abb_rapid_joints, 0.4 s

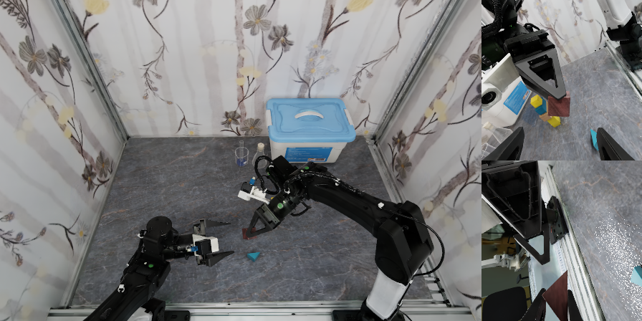R joints 38 103 84 -62 -57 -7, 196 29 202, -45 72 -53, 52 -27 -81, 19. L joints -17 49 13 25 58 39, 180 96 200, 22 -97 -12, -85 -13 -50, 74. Camera -124 61 905, 63 0 -77, 0 -100 0
T_ROB_R: MoveAbsJ [37.6,103.2,84.3,-61.8,-57.3,-6.9], vmax, fine, tool0;
T_ROB_R: g_MoveTo 19.1;
T_ROB_L: MoveAbsJ [-16.7,48.8,12.5,25.1,58.3,39.3], vmax, fine, tool0;
T_ROB_L: g_MoveTo 73.6;

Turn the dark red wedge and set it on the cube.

T_ROB_R: g_MoveTo 12.8;
T_ROB_L: MoveAbsJ [-17.1,49.6,13.3,26.1,57.7,38.7], vmax, fine, tool0;
T_ROB_L: g_MoveTo 73.8;
